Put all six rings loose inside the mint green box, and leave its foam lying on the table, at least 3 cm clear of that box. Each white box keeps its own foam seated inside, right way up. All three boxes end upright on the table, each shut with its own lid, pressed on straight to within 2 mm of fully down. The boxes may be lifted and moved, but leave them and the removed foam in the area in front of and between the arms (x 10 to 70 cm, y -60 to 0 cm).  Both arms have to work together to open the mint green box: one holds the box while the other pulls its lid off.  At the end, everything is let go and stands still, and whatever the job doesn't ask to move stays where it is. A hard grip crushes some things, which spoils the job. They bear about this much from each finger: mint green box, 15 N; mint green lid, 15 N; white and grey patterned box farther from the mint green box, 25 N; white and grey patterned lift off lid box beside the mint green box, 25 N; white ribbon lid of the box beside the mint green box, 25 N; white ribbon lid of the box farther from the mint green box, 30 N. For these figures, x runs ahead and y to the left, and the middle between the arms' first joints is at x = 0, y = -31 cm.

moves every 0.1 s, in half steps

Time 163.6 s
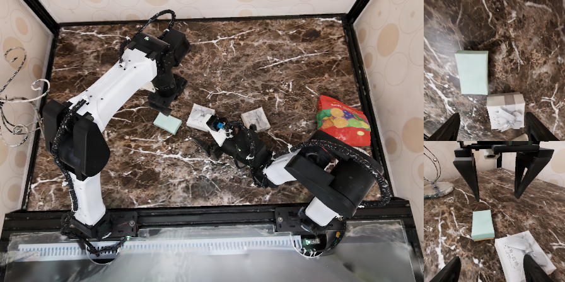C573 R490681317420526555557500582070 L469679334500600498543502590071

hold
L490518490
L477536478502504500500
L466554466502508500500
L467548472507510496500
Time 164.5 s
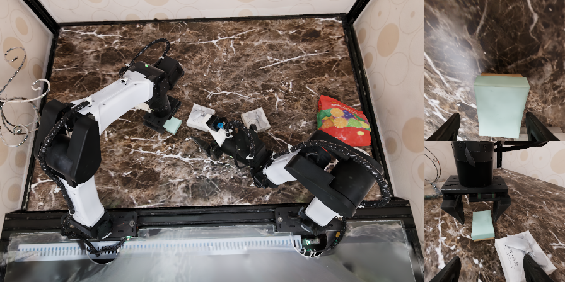C573 R489681317420526555557500582070 L462696326498600494545506589071

L508522519511504496500
L505514513507504496500
L502508508506504499495
L499508504504504499495
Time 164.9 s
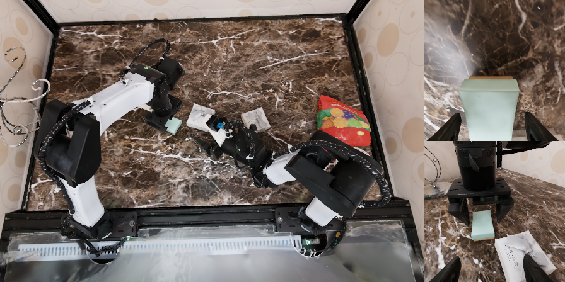C573 R489681317420526555557500582070 L463698328500600498545502589068

L498508500502504500495
L498508500502504500495
L498506500500504500495
L498502500500502500495
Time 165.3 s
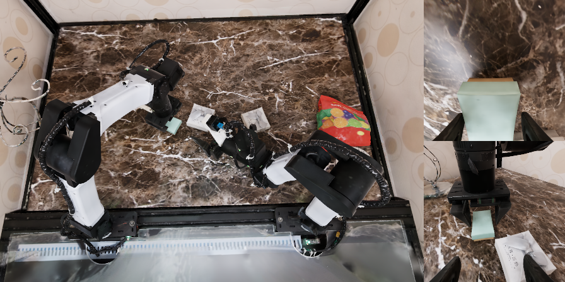C573 R489681317420526555557500582070 L463699328500600498546501589062

L498500500500502500495
L498500500500500500495
L500500500500500500495
L500500500500500500495
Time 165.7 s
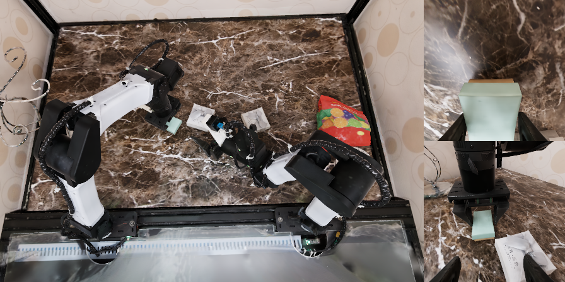C573 R489681317420526555557500582070 L463699328500600498547501588054

L500500500500500500495
L500500500500500500495
hold
hold
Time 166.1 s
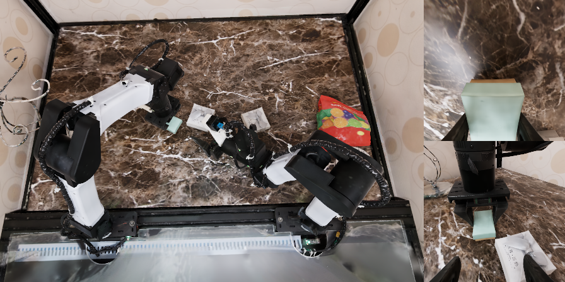C573 R489681317420526555557500582070 L463699328500600498547501588050

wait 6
R489506488500498500500 L496482499
R476510476 L491462498
R459516464500494500500 L468454486493502487500
R448514460503494503500 L448448477486504474500
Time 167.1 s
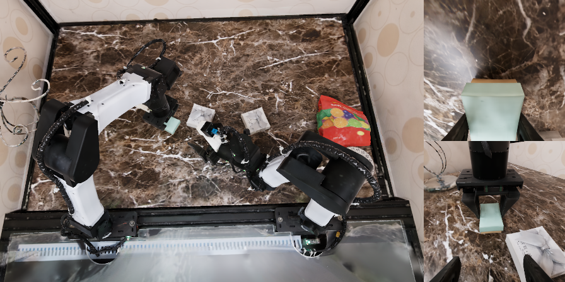C573 R485686312419529551553500585070 L460697327502600496547503588050

R452516476504498507500 L452448469483506461500
R457518489504500507500 L470454457478510456500
R470512502504504509500 L514462452475514452500
R477502509506504509500 L544466448475516450500
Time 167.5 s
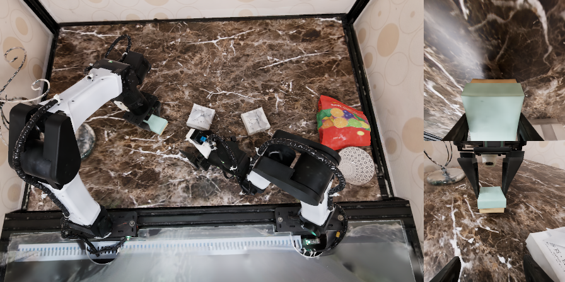C573 R479692309419531549552500586070 L453693324520597486547502588050

R488490509506504511500 L564466453478514454500
R493484506504502509500 L567470461479510461500
R494480501504502509500 L559482469483508471500
R496482501504502507500 L549496479487504478500
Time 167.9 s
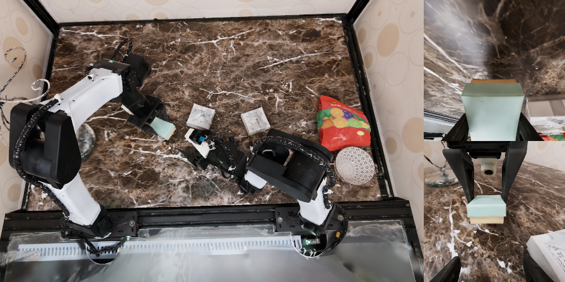C573 R478693310419529550552500585070 L459691320534591478551501586050

R496484501504502507500 L536498486491504486500
R496486499503500505500 L525496493494502489500
R498488498 L518492496496502493500
R500494498 L516492497499500494500
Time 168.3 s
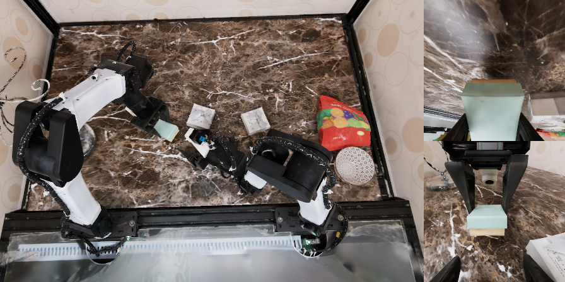C573 R478691310418526551553500585070 L462691318538589475552502585050

R500496500 L514492497
L514492497
L512492497
L508494500
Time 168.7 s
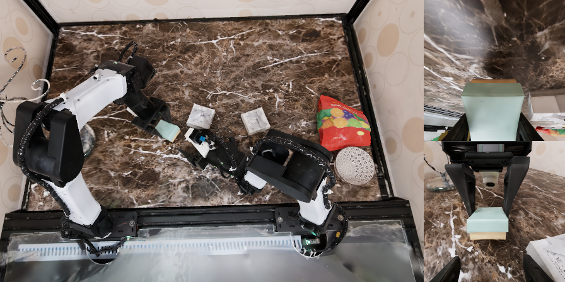C573 R478691310418526551553500585070 L463691318539589474553501585050

L504494501
L502496502
L500496502
L500496502
R483508506 L500496502
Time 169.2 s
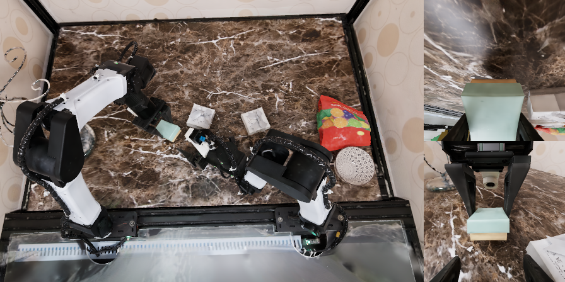C573 R477690310418526551553500585070 L463691318540588474553501585050

R465514516501498504500
R448522524
R444532524500496502500
R451526521
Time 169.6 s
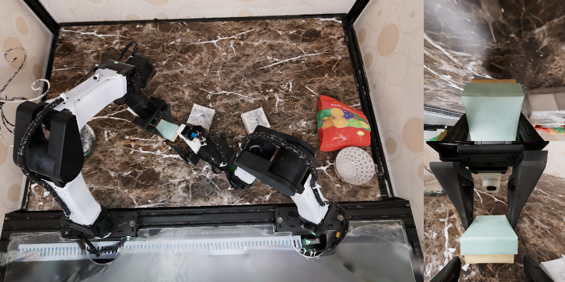C573 R471692314417523551552500585070 L463691318540588475552501585050

R459520517
R475516509
R488518501
R497524495497498495495
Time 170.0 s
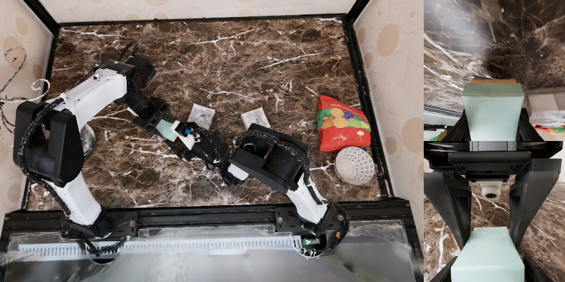C573 R466692317417521551552500585069 L463691318540588475552501585050

R499524494497498495495
R499522496497498495495
R499520496497498495495
R497516497497498497495
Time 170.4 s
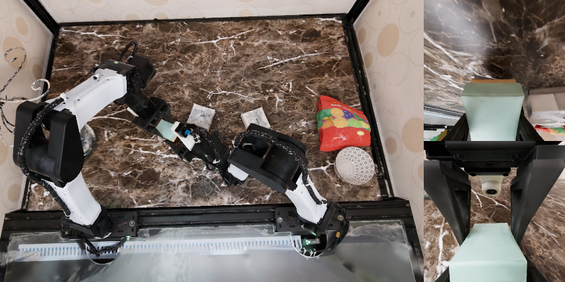C573 R466694317417522551552500585062 L463691318540588474552501585050

R497512497499498496495
R498506498500498498495
R500500498500498500495
R500498500500500500495
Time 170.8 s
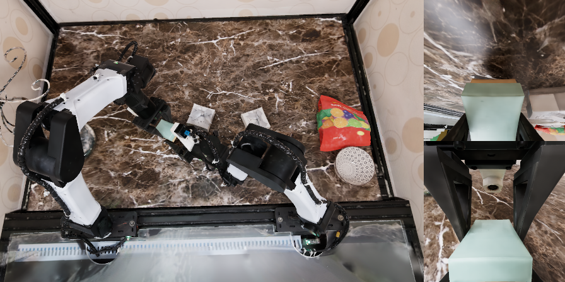C573 R466695316417524550551500586055 L463691318540588474552501585050

R500498500500500500495
R500498502500500500495
R500498502500500500495
R500498502500500502495
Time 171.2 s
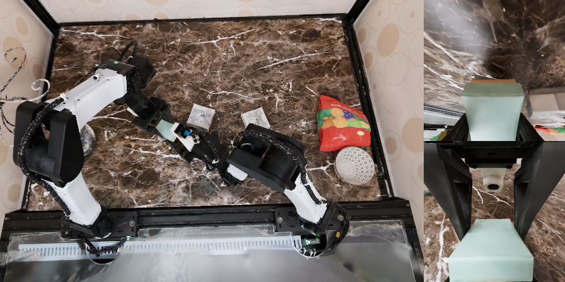C573 R466695316417524550551500586048 L463691318540588474552502585050

R500496502500500502495
hold
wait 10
L497492505
L491482508
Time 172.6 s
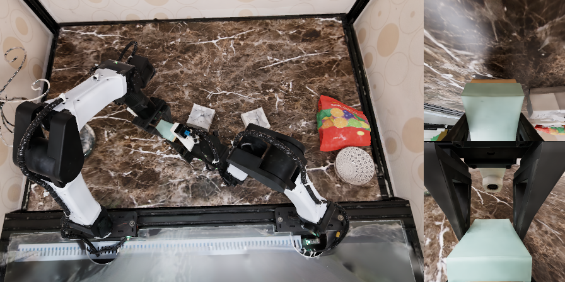C573 R466695316417524550551500586046 L463690318540588474552502585050

L486468511
L482462512
R499506496 L473454518500502502500
R499506496 L467450526503502503500
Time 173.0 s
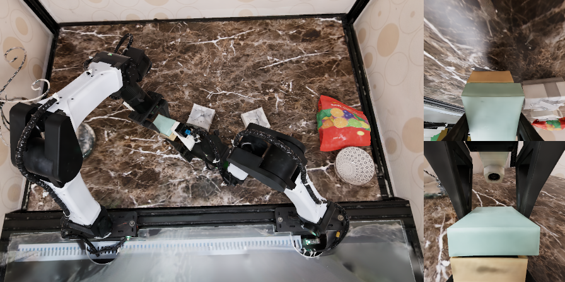C573 R466694317416522550551500586046 L462684321540589476552499585050

R499506496 L457474556511502520500
R500506500 L445506569515502540500
R502506500 L437544589518500555500
R502504500 L428576602520498565500
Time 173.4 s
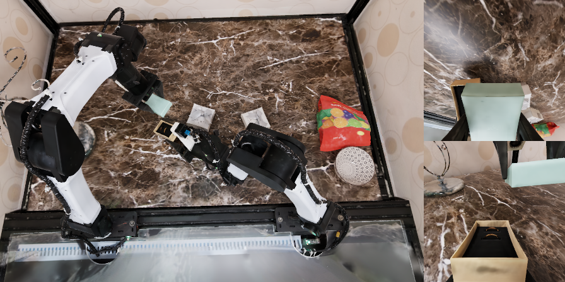C573 R466695316416523549550501586046 L457679335527596490553494585050

R500502502 L435598586515498560500
L445606569515498550500
L460600543510498537500
L469592529506498525500
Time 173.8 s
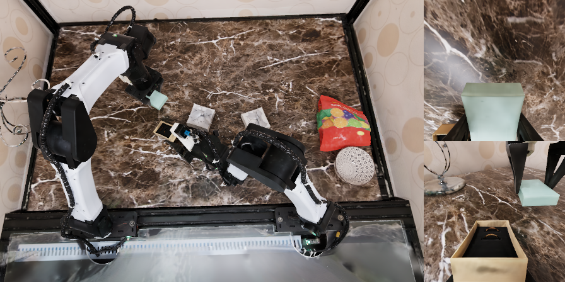C573 R466695316416523549550501586046 L451690346507600499553497585050

L476586513500498518500
L480582504497498513500
L485566497494498511500
L486552493494498510500
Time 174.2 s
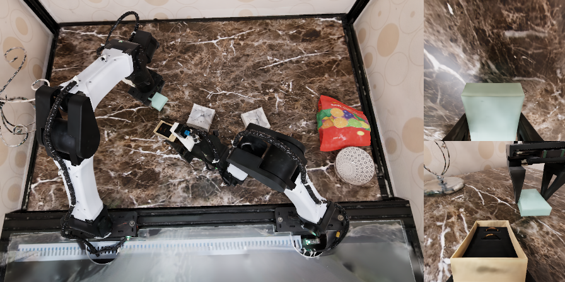C573 R466695316416523549551500586046 L450696348504600501553497585050

L486542493493498508500
L485542489491500508500
L485542487491500508500
L484542485490500508500
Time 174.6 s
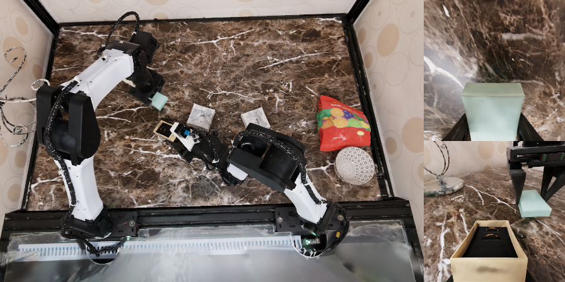C573 R466695316416523549551500586046 L450698348503600502553497585050

L487536486491500508500
L490524492493500506500
L495508495
hold
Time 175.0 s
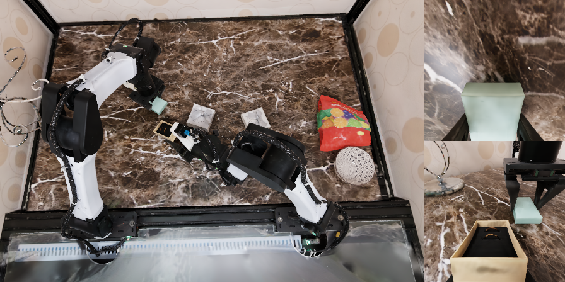C573 R466695316416523549551500586046 L449702347501600498553501585050

hold
hold
L498498500500500500518
L498498500500500500518
L500498500500500500511
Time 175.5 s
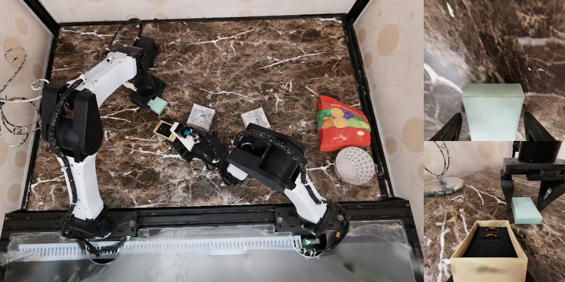C573 R466695316416523549551500586046 L448702347500600498553501585067

hold
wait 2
L500478500
L500456500
L505440495501512496500
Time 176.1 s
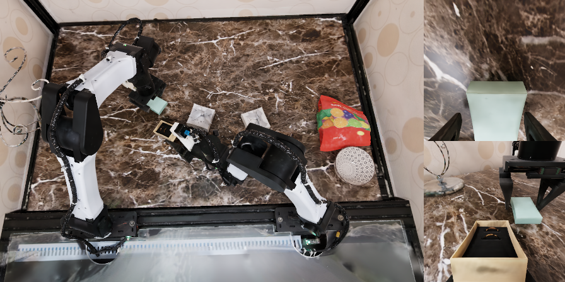C573 R466695316416523549551500586046 L448700346500600497553503585068

L509428492504522491500
L517434474506548480500
L526436462510570471500
L535444443510594461495
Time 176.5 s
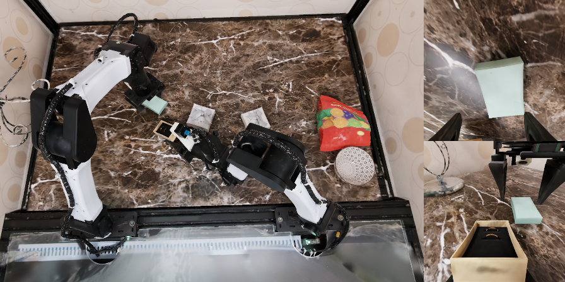C573 R466695316416523549551500586046 L449694343504600497566500575068

L541452442513610454495
L544456448516618450494
L546456449517622447494
L547458451518616449494
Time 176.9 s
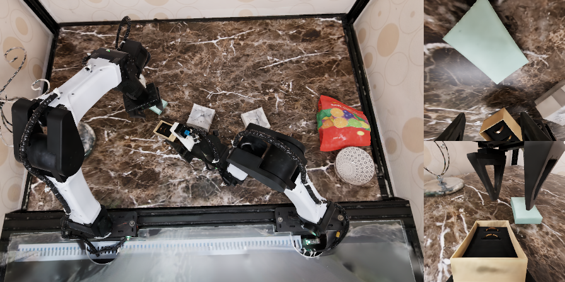C573 R466695316416523549551500586046 L453690332522597490595481526059

L544458449516608451494
L541460446513596456494
L541462442511588459494
L538468449510580461494
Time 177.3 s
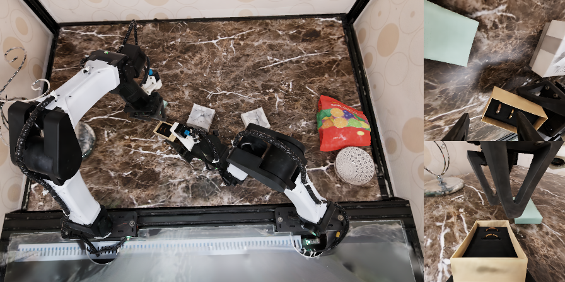C573 R466695316416523549551500586046 L457687325532593481592465481050

L535474454510574463494
L536484466510556469494
L532492470507540474494
L526494480504522481494
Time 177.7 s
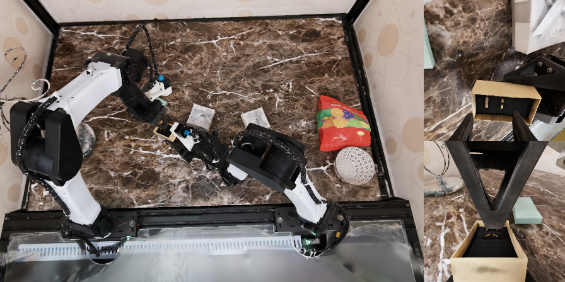C573 R466695316416523549551500586046 L459687320535590475580458458041

L522490489502512483494
L522486495503508485494
L520486496503504487494
L520486496501504487494
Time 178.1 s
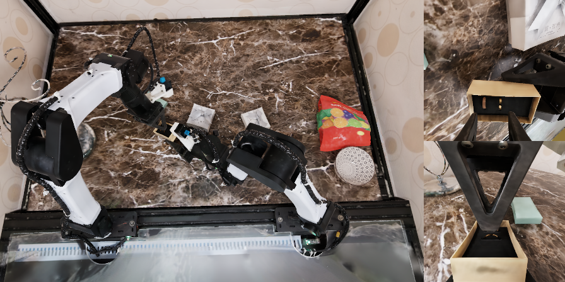C573 R466695316416523549551500586046 L460687319535590474578456456033

L520486498501502487494
L516488499502502489494
L512490499502502491494
L506492501503500495494
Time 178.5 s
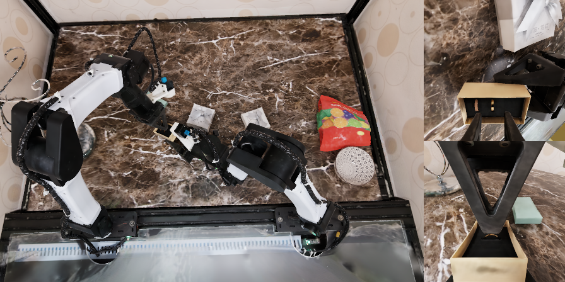C573 R466695316416523549551500586046 L462687319539588473576453455024

L502492502503500497494
L500494502502500500494
L500498502502500500495
hold
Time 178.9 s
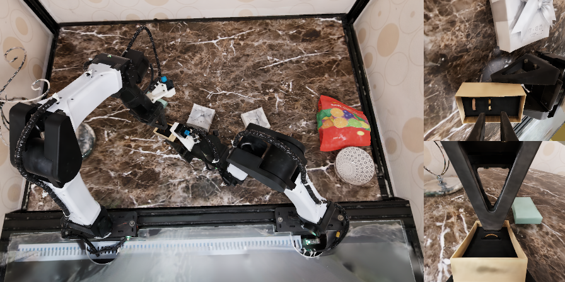C573 R466695316416523549551500586046 L462686319540588474575452454016

hold
hold
hold
L500512500
L502522500500496502500
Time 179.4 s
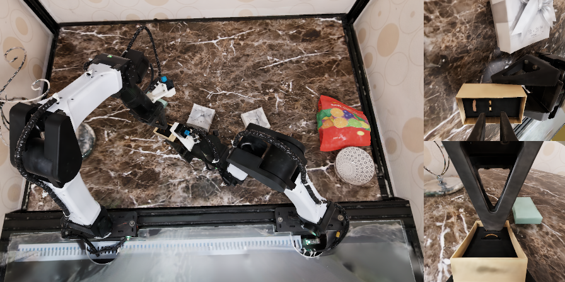C573 R466695316416523549551500586046 L462686319540588474575452454016

L505528497
L509530496
L506520501
L503512503
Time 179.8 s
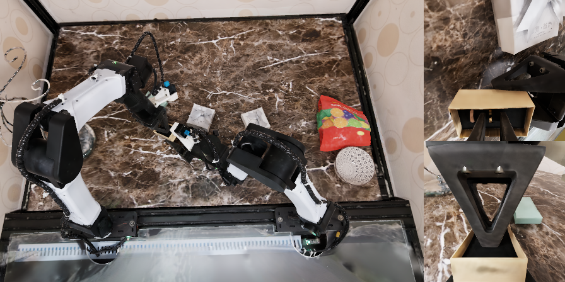C573 R466695316416523549551500586046 L463690317540588474575453454016

L501506506
L499504504
L498504502
hold
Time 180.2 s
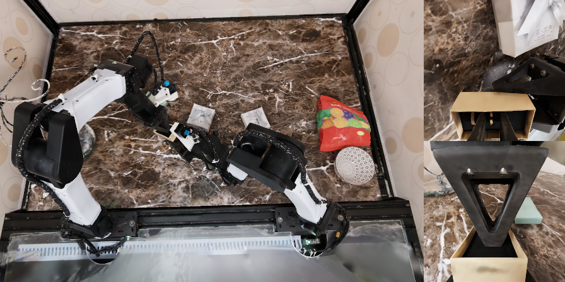C573 R466695316416523549551500586046 L463690318540588475575453454016

L498504500496498501495
L498502500498498500495
L498502500498498500495
L498502500498498500495
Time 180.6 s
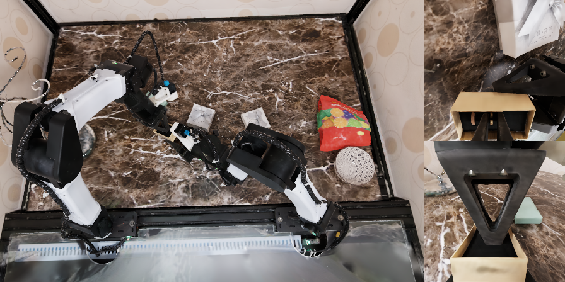C573 R466695316416523549551500586046 L463690318540588475576453455008

L498502500498500500495
L500502500498500500495
hold
hold
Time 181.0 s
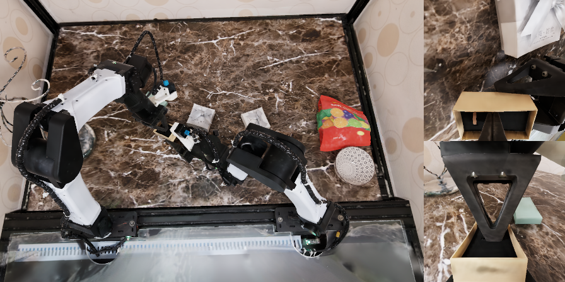C573 R466695316416523549551500586046 L463690318540588476576453455001

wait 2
L500502500496494501506
L500502500493488504500
L500500500491482504500
L502500500489480506500
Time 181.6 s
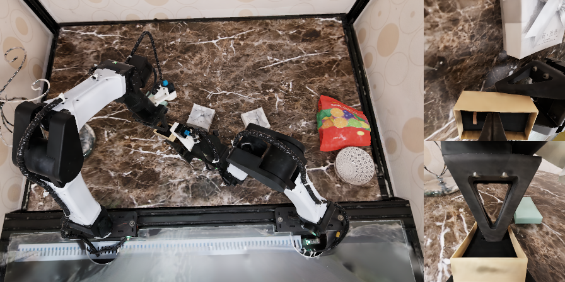C573 R466695316416523549551500586046 L463690318540588475578453459001

L502500498493484504500
L500500498495490503500
L500500500496492501500
L502500500496494501500
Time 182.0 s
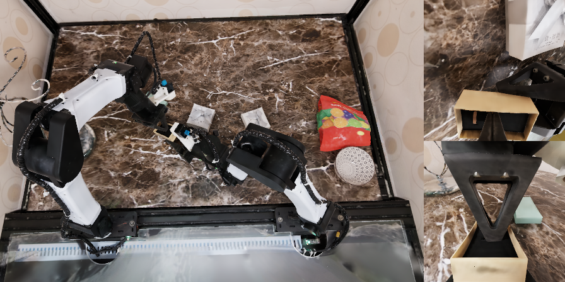C573 R466695316416523549551501586046 L463690318540588475581453463001

L498492500496494501500
L495484503
L491476506
L489470506
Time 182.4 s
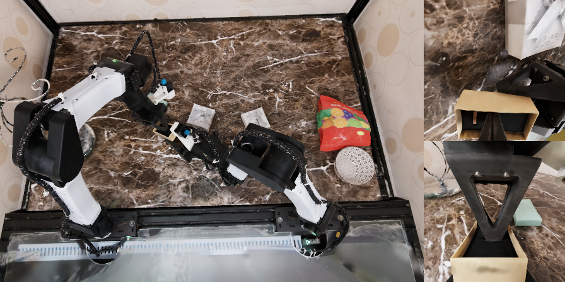C573 R465694316416521549551501586046 L463689318539588474581453464001

R502508498 L485466507
R503514497499500494500 L484462510
R507520496496502493500 L482460510
R509526494496502489500 L480458512
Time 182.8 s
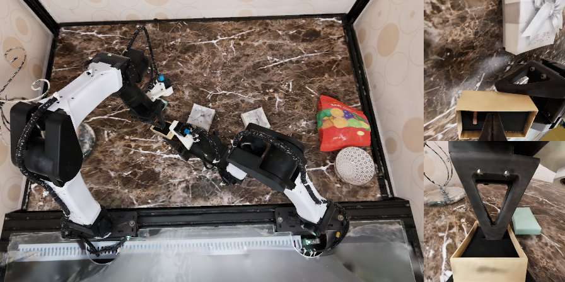C573 R464690317415517550551501586046 L462685319539588473581453465001

R511532494493502487500 L484468510
R513536493493502485500 L486474509
R507518494496500493500 L491486504
R494486499503498505500 L496490501
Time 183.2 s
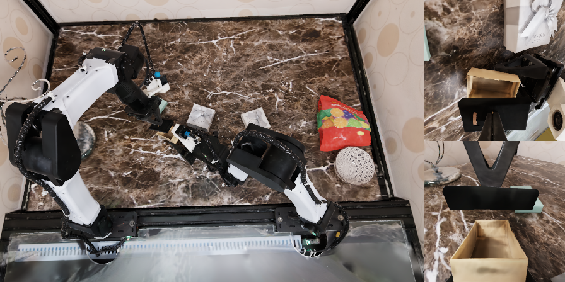C573 R467699315418529549552500586046 L460683320540588473582453467001

R489468504509498512500 L496492501
R487466505509498512500 L497492503
R489466504507498513500 L497492503
R488472503506498511500 L498492502
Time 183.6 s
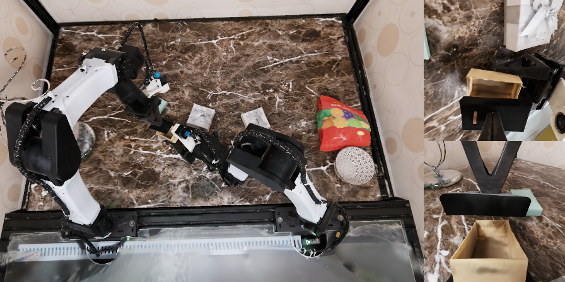C573 R467697316417527550552500586046 L460683320540588473582453467001

R491478504504500509500 L498492502
R493484504503500505500 L498492502
R496492501 L498492502
L498492502
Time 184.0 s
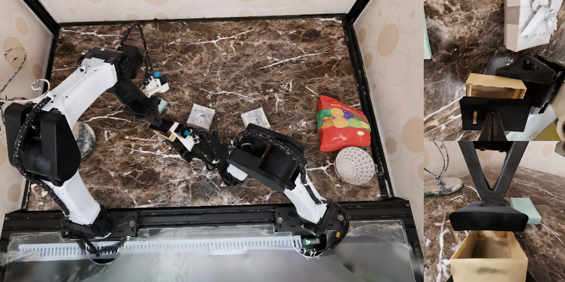C573 R466695316417523550551500586046 L460682320540588473582453467001

L500494502
hold
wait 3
L489494498499496504500
L481484498497490507500
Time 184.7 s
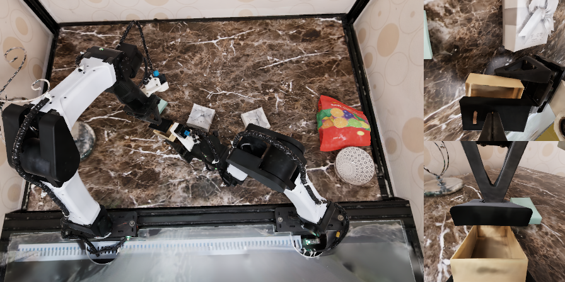C573 R466695316416523550551500586046 L459681320540588474582453467001

L459490482489466515500
L444500469481444525500
R502510500 L418518442469418537500
R500516500 L403534429461402545500
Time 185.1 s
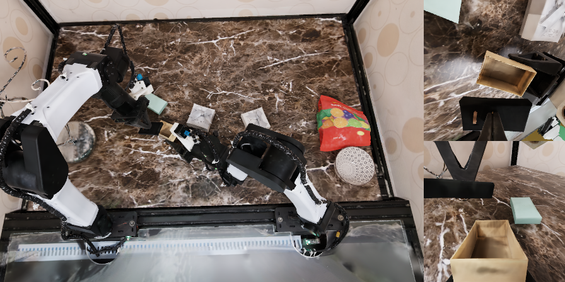C573 R466695316416523550551500586046 L451679314538589476591459493001

R500522500 L394546427458392550500
R500526500 L393550429458386552500
R500520500500500500524 L415548447461396547500
R500510500500500502524 L434544461462404541500
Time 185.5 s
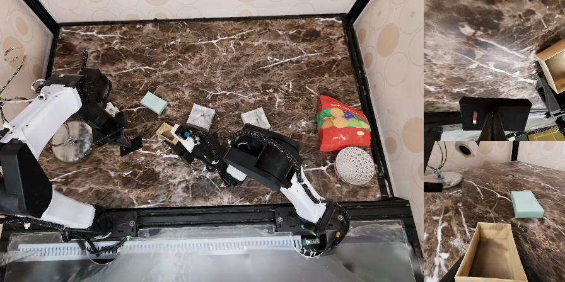C573 R466698316417525550551500586062 L437684303531592475587483547001

R498502502501500504513 L454552477469426529500
L462564477474440522500
R502484500 L471566482481460514500
R508466498 L481564488486476511500
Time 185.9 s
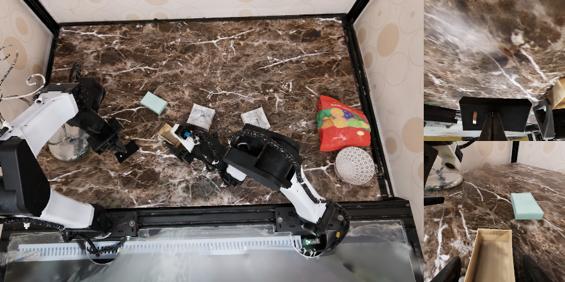C573 R466697316417524550551500586069 L432690301531592475571495570001

R511442496 L489550494490488510500
R517418492 L490538494491494508500
R500424482500504498500 L492528491491496508500
R488452472496506493500 L491524488489496506500
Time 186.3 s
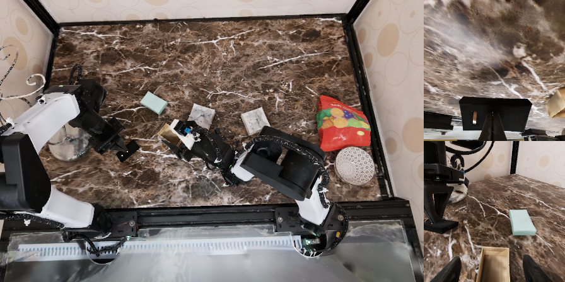C573 R466684314416520550551500586069 L432692302531592476570495572001

R456494446488514484524 L493524485489496506500
R433516435483522477524 L492524483489496506500
R421514435483528477513 L493520485491496506500
R427512444483534479500 L496510491495498505500
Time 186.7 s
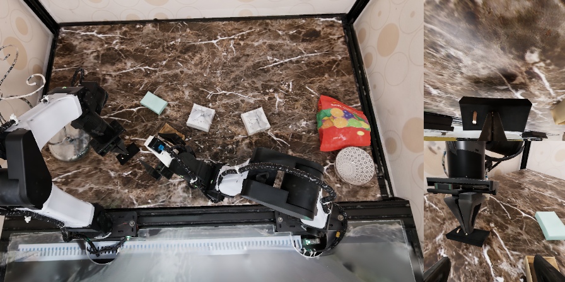C573 R453683301418527550552500586092 L432695300530591473569499573001

R450522466485536477500 L497504497
R464538477484536475500
R477566489486532472500
R482580494488528474500
